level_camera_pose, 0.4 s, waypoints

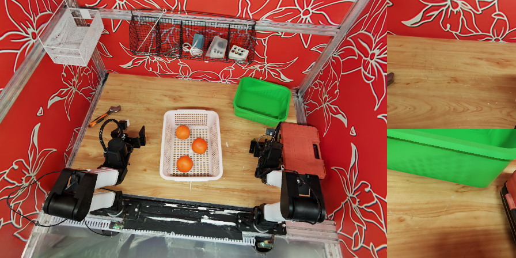R 359 904 475, 21 48 85, 98 -12 -18, 92. L -256 847 508, 7 20 98, 100 -4 -7, 92. Camera 971, 2 86 51, 100 -2 0
R590726369521548585598488482092 L436712377507520598600496493092

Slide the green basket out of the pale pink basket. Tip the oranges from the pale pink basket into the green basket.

R600719381522557579596500474084 L442712373520545587598482487075
